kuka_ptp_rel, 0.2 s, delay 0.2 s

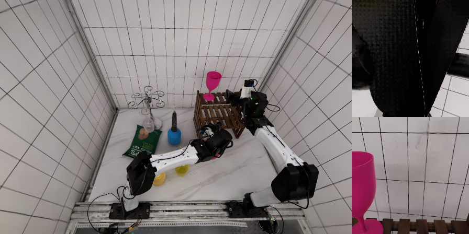R joints 4 87 78 7 -1 0, 497 -259 400, 99 10 -5, 10 -100 0, 92. L joints -65 110 95 -13 -17 -99, 285 -193 259, 62 -64 -45, 32 -32 89, 18. Camera -117 84 894, 65 -2 -76, -1 -100 2

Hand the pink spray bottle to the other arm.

R: GRIP(92.8)
L: PTP_REL {A1 0.02, A2 -0.19, A3 -0.40, A4 0.48, A5 0.01, A6 0.03}
L: GRIP(0.0)
